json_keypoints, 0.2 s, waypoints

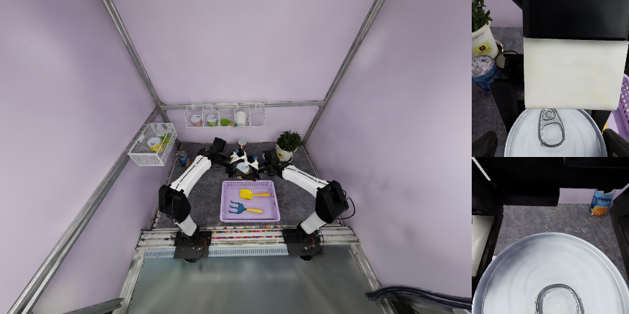R 302 14 221, 1 94 -35, 100 -1 0, 74. L 307 21 258, -1 -85 -53, -100 0 2, 89. Camera -121 59 877, 63 -1 -77, -2 -100 -1
{"right": {"points": [301.1, -98.8, 262.7, 255.1, 14.1, 220.8, 349.4, 13.1, 220.6]}, "left": {"points": [308.8, 122.6, 322.4, 253.1, 21.1, 259.6, 361.8, 21.0, 257.3]}}

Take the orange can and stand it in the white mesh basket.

{"right": {"points": [301.2, -98.8, 262.9, 262.2, 14.1, 221.0, 342.6, 13.2, 220.9]}, "left": {"points": [307.2, 123.5, 324.1, 251.5, 22.0, 261.2, 360.3, 21.7, 259.5]}}
